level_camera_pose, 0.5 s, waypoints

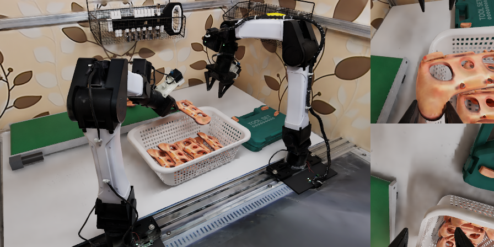R 110 467 998, -22 98 3, 67 17 -72, 53. L -47 464 873, 53 58 62, 64 21 -74, 28. Camera 634, 0 52 85, 100 1 0
R527617500478598503567517428053 L488616468553558562564521426028

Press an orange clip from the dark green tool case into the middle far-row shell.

R543626494495600501552504415053 L488631455561565545560498420000
